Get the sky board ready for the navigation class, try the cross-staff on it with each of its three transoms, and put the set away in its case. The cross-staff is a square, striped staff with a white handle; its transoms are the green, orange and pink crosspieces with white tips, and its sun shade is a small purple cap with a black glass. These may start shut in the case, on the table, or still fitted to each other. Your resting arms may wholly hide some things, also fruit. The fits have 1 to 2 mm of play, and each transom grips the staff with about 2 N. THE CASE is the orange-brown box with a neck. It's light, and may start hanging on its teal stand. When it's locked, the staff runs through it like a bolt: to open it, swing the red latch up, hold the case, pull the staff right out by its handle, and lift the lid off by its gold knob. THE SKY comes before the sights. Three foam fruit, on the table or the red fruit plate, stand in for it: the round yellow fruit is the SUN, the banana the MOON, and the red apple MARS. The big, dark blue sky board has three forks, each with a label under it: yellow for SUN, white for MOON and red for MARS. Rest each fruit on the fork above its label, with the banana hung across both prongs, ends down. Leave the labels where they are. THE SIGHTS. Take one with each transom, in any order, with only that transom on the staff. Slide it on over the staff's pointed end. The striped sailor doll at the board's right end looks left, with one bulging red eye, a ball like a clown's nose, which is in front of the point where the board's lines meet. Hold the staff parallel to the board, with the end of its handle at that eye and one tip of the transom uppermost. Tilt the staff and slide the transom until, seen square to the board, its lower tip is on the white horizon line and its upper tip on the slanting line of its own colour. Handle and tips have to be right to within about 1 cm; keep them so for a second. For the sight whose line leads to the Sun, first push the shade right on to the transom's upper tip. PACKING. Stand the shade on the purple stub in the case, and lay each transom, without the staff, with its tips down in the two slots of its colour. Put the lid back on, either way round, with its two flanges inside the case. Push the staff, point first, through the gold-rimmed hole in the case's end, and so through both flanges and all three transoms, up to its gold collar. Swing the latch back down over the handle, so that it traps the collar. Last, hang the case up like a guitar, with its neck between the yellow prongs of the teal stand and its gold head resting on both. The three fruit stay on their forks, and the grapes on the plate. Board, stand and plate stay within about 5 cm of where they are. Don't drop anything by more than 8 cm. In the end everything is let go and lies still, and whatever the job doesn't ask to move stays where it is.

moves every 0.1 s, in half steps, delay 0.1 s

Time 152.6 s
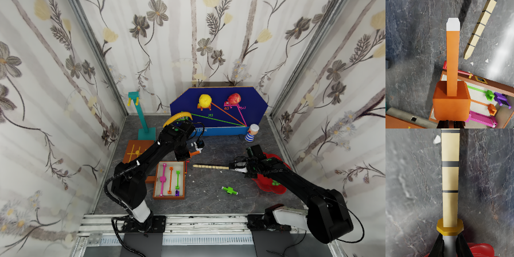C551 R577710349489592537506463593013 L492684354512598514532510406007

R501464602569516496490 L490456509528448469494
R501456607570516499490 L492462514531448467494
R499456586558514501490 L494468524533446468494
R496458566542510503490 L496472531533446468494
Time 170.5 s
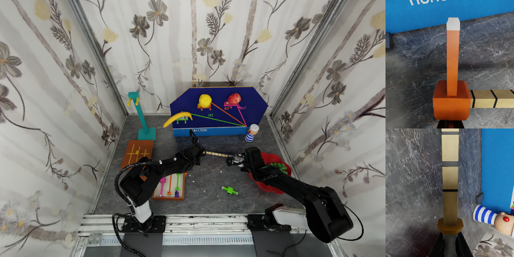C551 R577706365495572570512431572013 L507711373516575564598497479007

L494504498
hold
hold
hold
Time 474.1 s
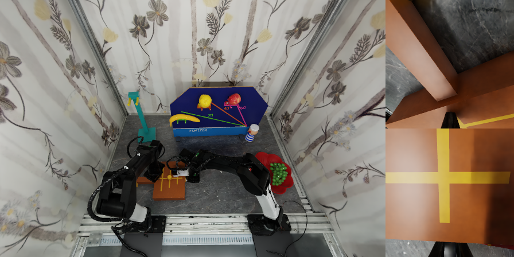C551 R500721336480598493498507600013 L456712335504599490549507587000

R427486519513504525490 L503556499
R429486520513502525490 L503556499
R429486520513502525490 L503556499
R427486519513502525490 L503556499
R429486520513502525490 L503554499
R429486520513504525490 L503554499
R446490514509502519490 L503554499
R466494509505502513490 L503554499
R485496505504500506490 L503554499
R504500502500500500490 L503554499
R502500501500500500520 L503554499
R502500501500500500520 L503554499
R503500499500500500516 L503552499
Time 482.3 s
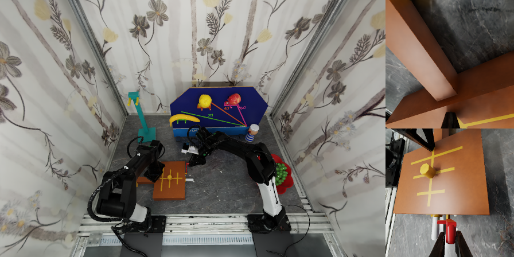C551 R499703349436570468496538592012 L456712335505599490549506587000

R494484482563508500500 L503558499
R492490484566510502500 L503558499
R488492486568512503500 L501558498
R485500489569512505500 L501560498
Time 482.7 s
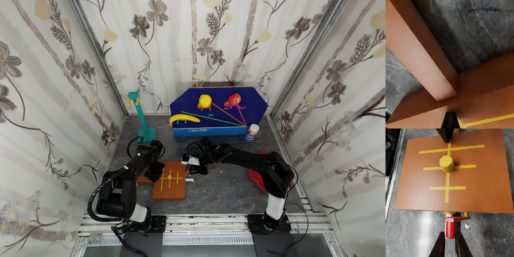C551 R501703336438578487494511599012 L456712335505599490549506587000

R483504493569512507500 L501560498
R482510501570512510500 L503560499
R478514506569514512500 L503560497
R475514518568514513500 L503560499
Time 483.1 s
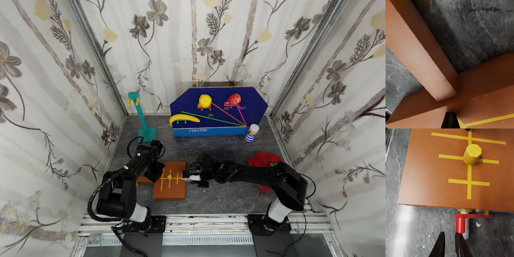C551 R502709326440579506491485598012 L456712335505599490549506587000

R475512529567516515500 L501560498
R475502539562514517500 L501558498
R472496545557514520500 L501558498
R472492547549514518500 L503558499
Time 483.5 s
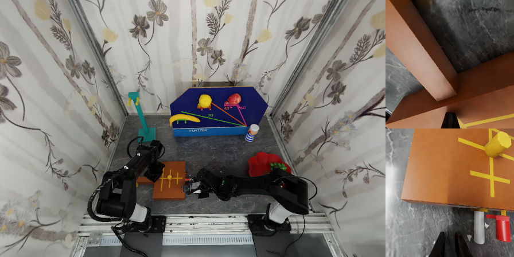C551 R502716323439576522491465593012 L456712335505599490549506587000

R473498543543512516500 L503556499
R479502539538512512510 L501556498
R481504535537510511510 L501556498
R495482526528510510506 L503554499
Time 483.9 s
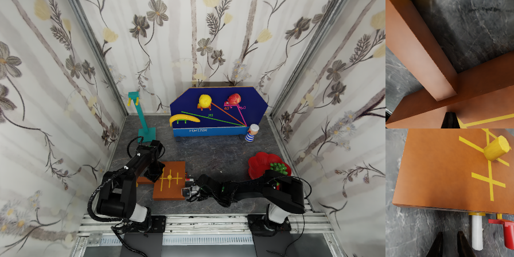C551 R501719324437569534493451587022 L456712335505599490549506587000

R511462515524510510500 L503554499
R523444507517510511500 L503554499
R525428502516510513500 L501554498
R515442511513510510500 L501554498
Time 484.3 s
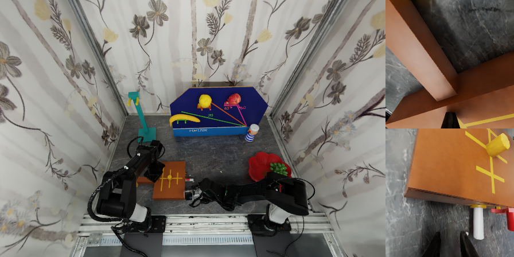C551 R505715322435566537494446584022 L456712335505599490549506587000

R508470516511510505500 L501554498
R505492519508512501500 L503552499
R504498521509510499500 L503552499
R500496520508510501500 L501552498
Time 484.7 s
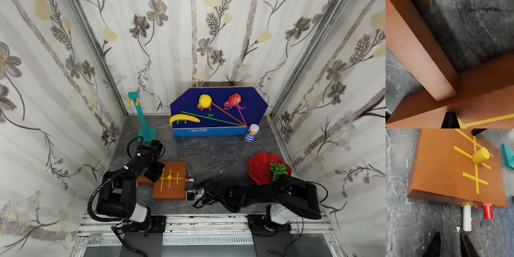C551 R506712322434565538494445583022 L456712335505599490549506587000

R498492521508510501500 L501552498
R497492518507508503500 L501552498
R495492513505506504500 L503552499
R494494510503504503500 L503552499
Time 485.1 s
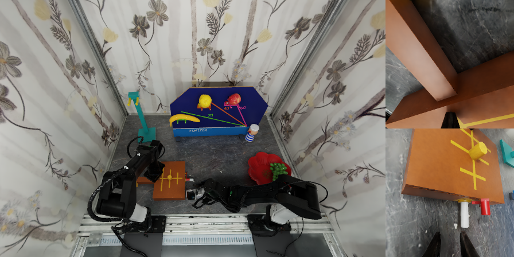C551 R507712323436564542497443582022 L456712335505599490549506587000

R493494506 L503554499
R492494503 L501554498
R492492503 L501554498
R493492501 L501554498
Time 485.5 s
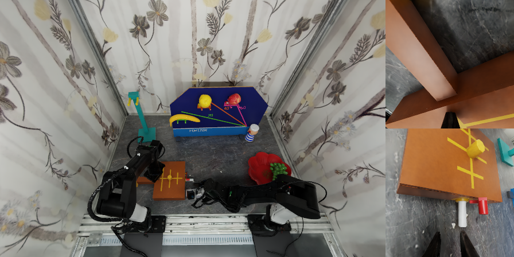C551 R507712324436563543498442581022 L456712335505599490549506587000

R493494501 L503554499
R496494500 L503554499
R496496500 L503554499
L501552498
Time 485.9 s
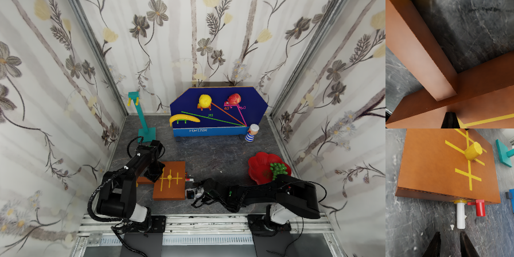C551 R506711324436563544498442581022 L456712335505599490549506587000

L501552498
L501552498
L503552499
L503554499
R496486509487500501500 L501554498
R494474519472500499500 L501554498
R491464527461500499500 L503554499
R498464525454498496500 L503554499
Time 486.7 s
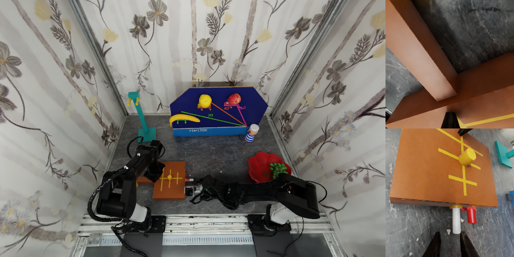C551 R503706329434564540502448585022 L456712335505599490549506587000

R503486508457494493505 L501554498
R505504493461492490505 L501554498
R504526484470492489500 L501554498
R503540484477494488500 L503554499
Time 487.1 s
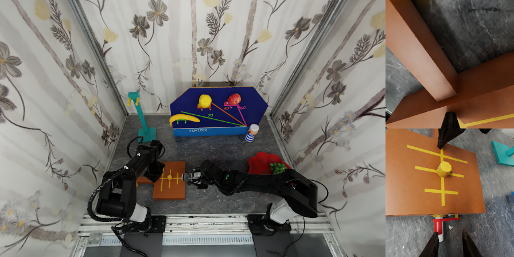C551 R500701333433568530502461592027 L456712335505599490549506587000

R504542486483496489500 L503554499
R502534490488498493500 L501554498
R498524495492498494500 L501554498
R494520498493498497500 L501554498
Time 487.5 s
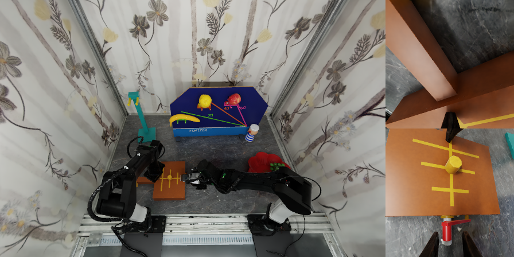C551 R499706332435572526500466594027 L456712335505599490549506587000

R492516499 L503554499
R496512498 L503552499
R499506497 L503552499
L501552498
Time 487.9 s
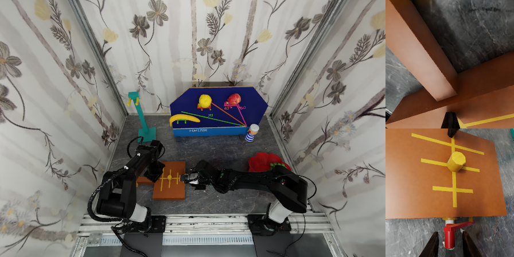C551 R499708332436573525500468595027 L456712335505599490549506587000

L501552498
L501552498
L503552499
L503552499
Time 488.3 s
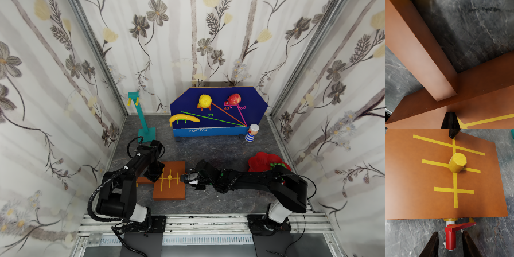C551 R498708332436573524499468595027 L456712335505599490549506587000

L503552499
L501552498
L501552498
L501552498
